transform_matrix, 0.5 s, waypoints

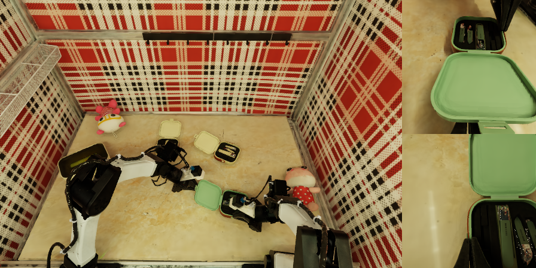R 187 -199 43, 17 72 -67, 97 -24 -2, 2. L 296 -50 49, -21 -78 -59, -97 21 6, 0. Camera -121 -60 883, 64 0 -76, 0 -100 1
right matrix: 0.174 0.971 0.167 0.187 0.649 -0.240 0.722 -0.199 0.741 -0.017 -0.672 0.043; gripper: 0.002
left matrix: -0.082 -0.975 -0.207 0.296 -0.590 0.215 -0.778 -0.050 0.803 0.058 -0.593 0.049; gripper: 0.000

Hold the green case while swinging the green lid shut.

right matrix: 0.166 0.972 0.167 0.183 0.651 -0.235 0.722 -0.198 0.740 -0.012 -0.672 0.029; gripper: 0.000
left matrix: -0.128 -0.976 -0.177 0.287 -0.613 0.218 -0.759 -0.109 0.780 0.012 -0.626 0.112
